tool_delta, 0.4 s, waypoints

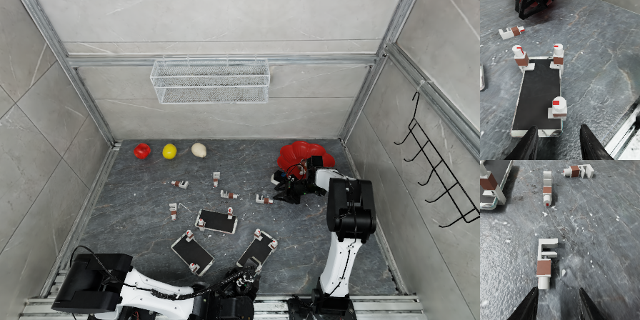R 146 830 525, -75 63 18, 19 -5 98, 39. L 34 806 212, 53 53 66, 78 1 -62, 39. Camera 879, 0 76 65, 100 0 0

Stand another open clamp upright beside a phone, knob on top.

R505484502507503502501 L502501500500500500501
